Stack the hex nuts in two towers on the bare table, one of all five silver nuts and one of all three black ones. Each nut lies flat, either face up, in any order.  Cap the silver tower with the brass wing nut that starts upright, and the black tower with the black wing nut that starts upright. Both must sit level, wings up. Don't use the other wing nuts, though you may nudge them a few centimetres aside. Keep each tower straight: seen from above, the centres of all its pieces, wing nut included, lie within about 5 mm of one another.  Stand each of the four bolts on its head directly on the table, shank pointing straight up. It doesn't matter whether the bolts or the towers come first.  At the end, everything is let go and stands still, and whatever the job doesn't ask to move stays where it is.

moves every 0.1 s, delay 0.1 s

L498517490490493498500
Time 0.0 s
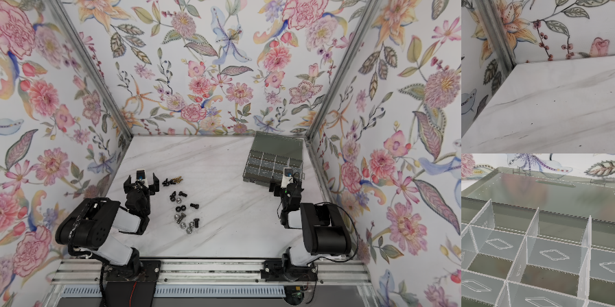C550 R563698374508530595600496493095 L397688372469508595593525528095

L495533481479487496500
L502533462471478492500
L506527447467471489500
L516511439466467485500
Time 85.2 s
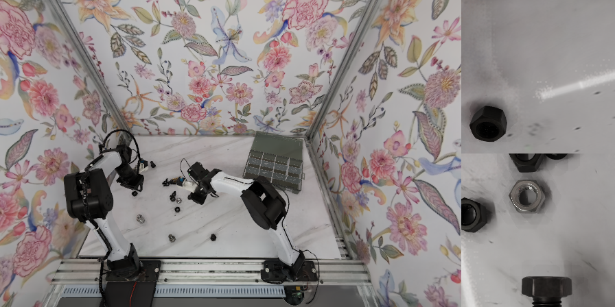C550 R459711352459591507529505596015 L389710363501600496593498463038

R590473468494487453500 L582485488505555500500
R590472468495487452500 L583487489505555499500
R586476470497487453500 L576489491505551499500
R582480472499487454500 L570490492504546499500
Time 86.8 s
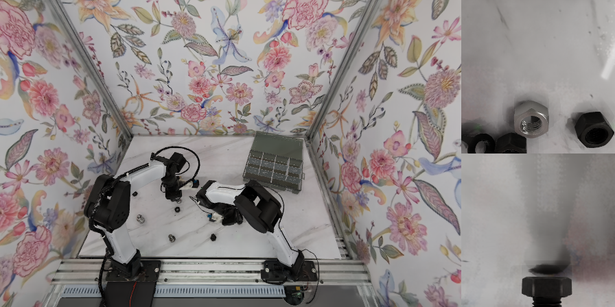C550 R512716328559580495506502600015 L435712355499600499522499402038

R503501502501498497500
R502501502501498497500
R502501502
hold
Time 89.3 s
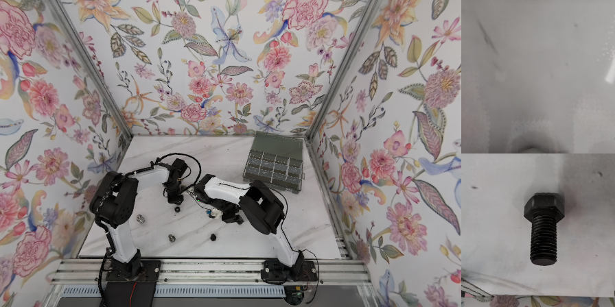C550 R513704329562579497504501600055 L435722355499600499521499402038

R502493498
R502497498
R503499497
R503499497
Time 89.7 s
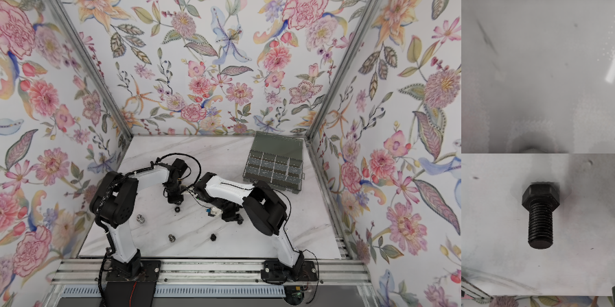C550 R512701329560580498504500600055 L435722355499600499521499402038

R503499497
R503499497
R503499497
R503499497
R503499498
R503499498
R503499498
R503499498
R503499498
R503499498
R503499498
R503499498
R503499498
R503499498 L500500500500500500479
R503499498 L500500500500500500479
R503499498 L499488496498499500489
R503499498 L497475492497499501494
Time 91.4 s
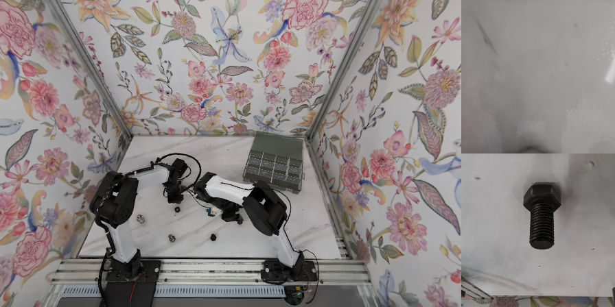C550 R512701329560580498504500600055 L435722355499600499521499402023

R503499498 L492462491498493501494
R503499498 L488451490500487500494
R503499498 L471450482502471500504
R503498498 L456454474503458499500
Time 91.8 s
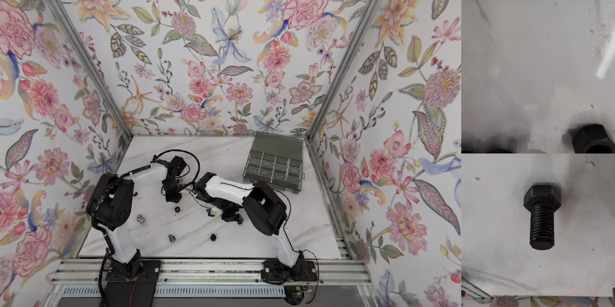C550 R512701329560580497504500600055 L433715353499600497526497404023

R503498498 L437470460502445500500
R503498498 L427485447499438500500
R503498498 L429494447498439500500
R503498498 L435496453499444500500
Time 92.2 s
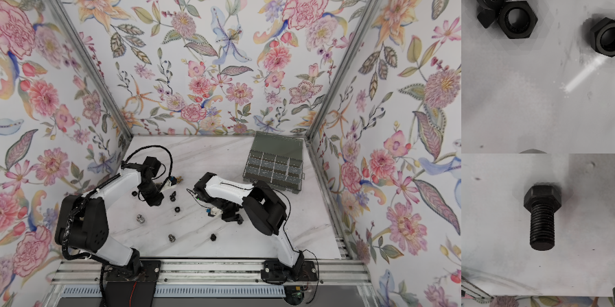C550 R512702329560580497504500600055 L413706342500600499572499430023

R503498498 L454498468501458500500
R503498498 L468501477501470501500
R503498498 L485505488501484501500
R503498498 L493509494501492501500
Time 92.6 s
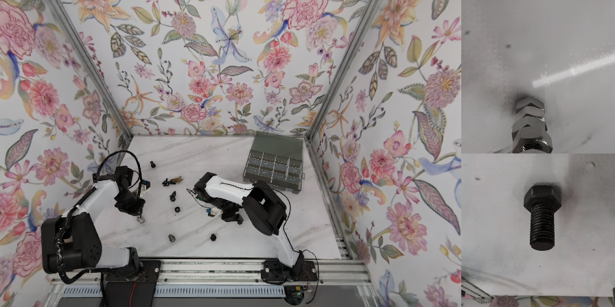C550 R512702329560580497504500600055 L398706332501600499594499465023

R503498498 L497508496502496501500
R503498498 L497507498502497501500
R503498498 L497503499502497501500
R503498498 L497500500502497501500
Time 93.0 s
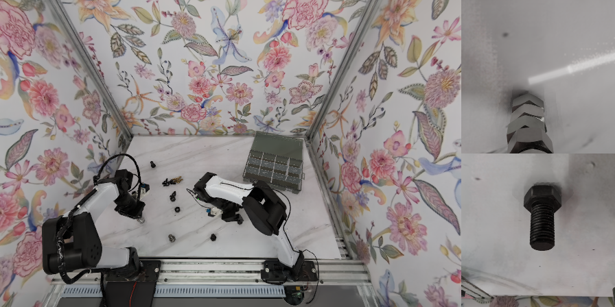C550 R512702329560580497504500600055 L398709330501600497595498469023

R503498498 L498499500502497501500
R503498498 L498499499501497501500
R503498498 L498499499501497501500
R503498498 L498499499501497501500
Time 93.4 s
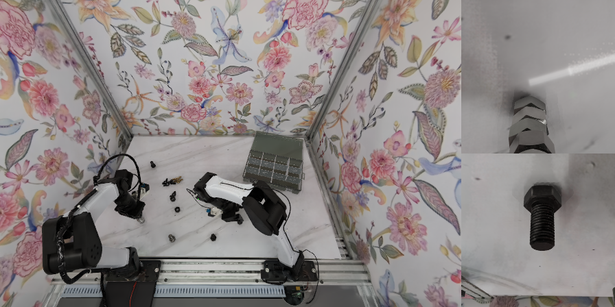C550 R512702329560580497504500600055 L397710330501600498595498469023

R503498498 L498499499
R503498498 L498499499
R503498498 L498498500
R503498498 L498499500
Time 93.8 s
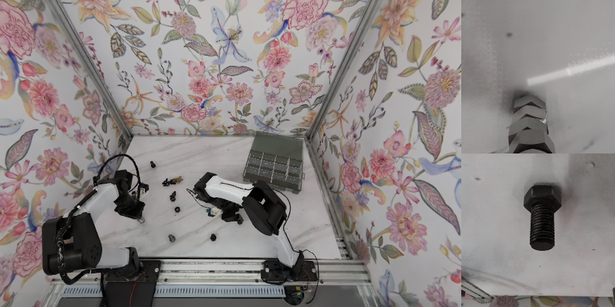C550 R512702329560580497504500600055 L397710330501600498596498471023

R503498498
R503498498
R503498498
R503498498
R503498498
R503498498
R503498498
R503498498
R503498498
R503498498
R503498498
R503498498
R503498498
R503498498
R503498498
R503498498 L500500500500500500516
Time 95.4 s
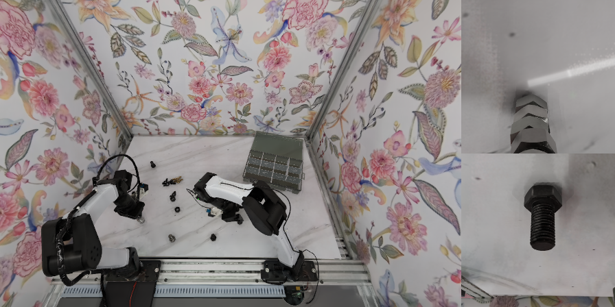C550 R512702329560580497504500600055 L397710330501600499596499472023

R502497498 L500501500500500500516
R502497498 L500496500500500499511
R502497498 L500492500
R502497499 L506486504500496499500
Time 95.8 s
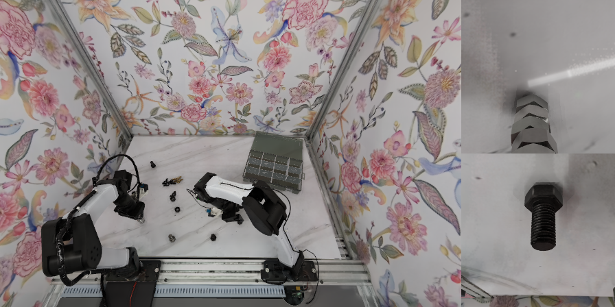C550 R513702329560580497504501600055 L397710330501600499596499472038

R502497499 L511480508500493500500
R502497499 L525481523501489500500
R502497498 L537486533500486500500
R502497498 L551494543499484499500
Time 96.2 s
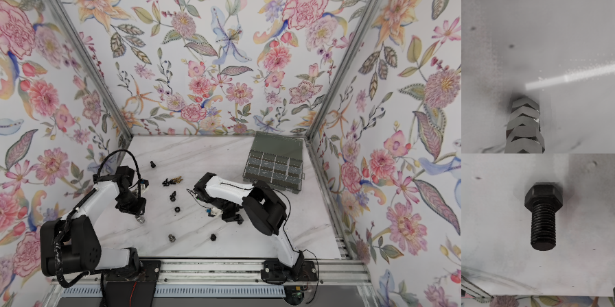C550 R513702329560580497504501600055 L401705334500600501597500477039

R502497498 L558500549497482499500
R503497499 L557503549498483499500
R503497499 L553504547500485499500
R502497499 L539510535500488499500
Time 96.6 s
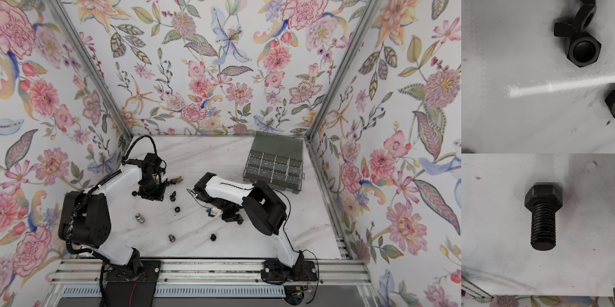C550 R513702329560580497504501600055 L419705349500600500599500486039

R502497498 L530514526500492499500
R502497498 L517517515500495499500
R502498498 L510517509500497499500
R502498499 L507513505
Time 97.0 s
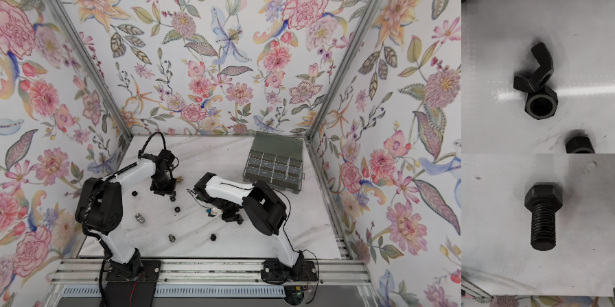C550 R513702329560580497504501600055 L426708355500600499600500492039

R503497499 L506513500498499500500
R503498498 L505512498497500500500
R503498498 L505510498497500500500
R503498498 L505509498497500500500
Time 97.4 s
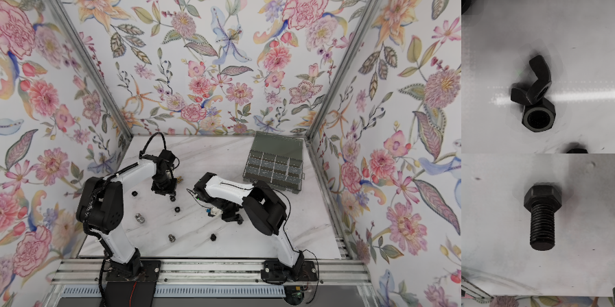C550 R512702329560580497504500600055 L427710357500600501600500494039

R503498498 L504508497497500500500
R503498498 L504508497497500500500
R503498498 L504508497497500500500
R503498498 L504507497497500500500
R503498498 L503505498
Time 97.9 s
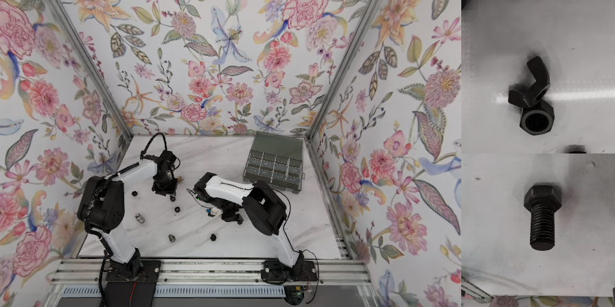C550 R512702329560580497504500600055 L427711357500600500600500494039

R503498498 L502502499
R503498498
R503498498
R503498498
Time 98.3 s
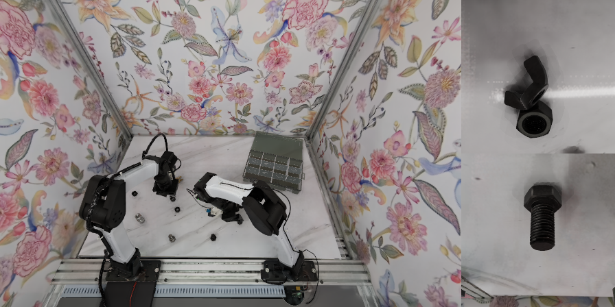C550 R512702329560580497504500600055 L428712356500600499600500494039

R503498498
R503498498
R503498498
R503498498
R503498498
R503498498
R503498498
R503498498
R503498498
R503498498
R503498498
R503498498
R503498498
R503498498 L501508503501501500500
R503498498 L502516506502501499500
R503498498 L501522504
R503498498 L500525501
R503498498 L500521500501501500500
R503498498 L500517501
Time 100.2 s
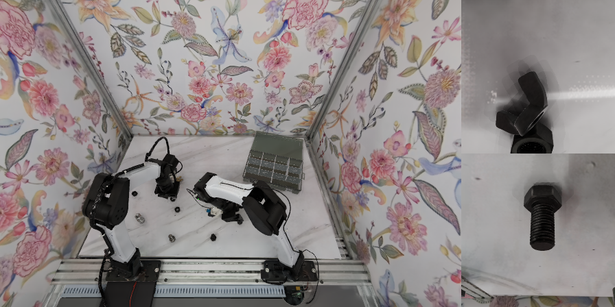C550 R512702329560580497504500600055 L428718356500600498600500494039

R503498498 L500512501501501500500
R503498498 L499509499
R503498498 L499506499
R503498498 L499504498
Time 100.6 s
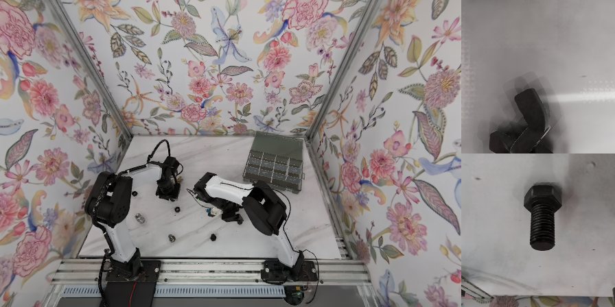C550 R512702329560580497504500600055 L428721357500600499600500494039

R503498498 L499503499
R502498498 L499502498
R502498498 L499502498
R502498498 L499502498
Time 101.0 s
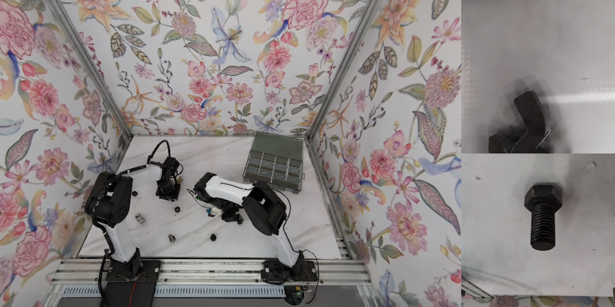C550 R512702329560580497504501600055 L428722357500600499600500494039

R503498498
R503498498
R502498498
R502498498
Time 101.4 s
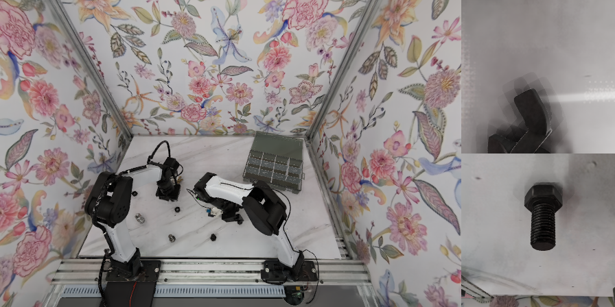C550 R512702329560580497504501600056 L428722356500600499600500493039

R503498498
R503498498
R503498498
R502498498
R502498498
R503498498
R503498499
R503498498
R502498498
R502498498
R502498499
R502498499
R502498499
R502498498
R502498498
R502498498 L500500500500500500478
R502498499 L500500500500500500478
